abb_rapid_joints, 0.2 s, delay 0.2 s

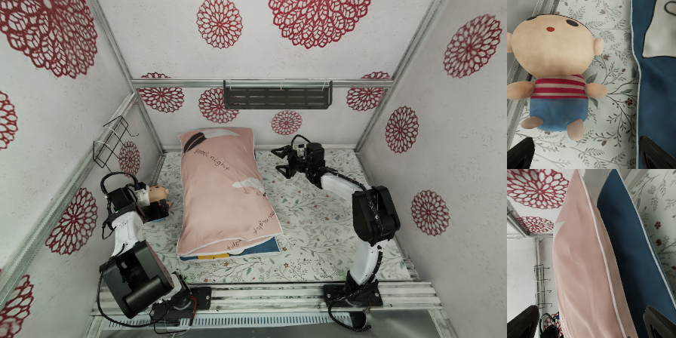R joints 16 111 77 12 -38 75, 491 -57 206, 54 79 -28, -13 -26 -96, 92. L joints 36 77 49 -31 20 15, 296 447 122, 61 0 -80, 20 -97 15, 92. Camera -135 61 882, 65 -2 -76, -2 -100 1
T_ROB_R: MoveAbsJ [15.9,111.0,76.6,12.4,-38.3,75.1], vmax, fine, tool0;
T_ROB_R: g_MoveTo 91.7;
T_ROB_L: MoveAbsJ [35.7,76.6,49.1,-31.3,19.9,15.1], vmax, fine, tool0;
T_ROB_L: g_MoveTo 92.3;

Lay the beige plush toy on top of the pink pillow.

T_ROB_R: MoveAbsJ [15.5,112.1,76.3,12.7,-36.1,74.4], vmax, fine, tool0;
T_ROB_R: g_MoveTo 92.3;
T_ROB_L: MoveAbsJ [38.4,73.0,45.4,-29.4,15.3,19.7], vmax, fine, tool0;
T_ROB_L: g_MoveTo 92.4;
